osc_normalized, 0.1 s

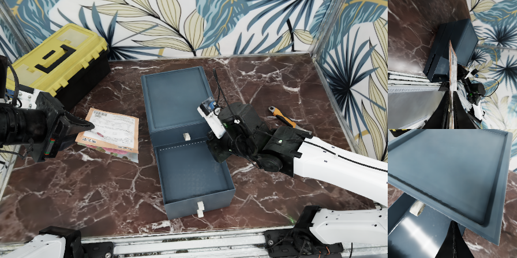R 249 -71 176, 61 42 -67, 59 -80 3, 0. L 173 186 355, 41 -56 -72, 48 -54 69, 5. Camera -121 1 777, 55 -4 -83, -7 -100 0

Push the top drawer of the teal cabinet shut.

[0.000, -0.002, -0.002, -0.004, 0.007, -0.009, 1.00, 0.000, 0.000, 0.000, 0.000, 0.000, 0.000, 1.00]
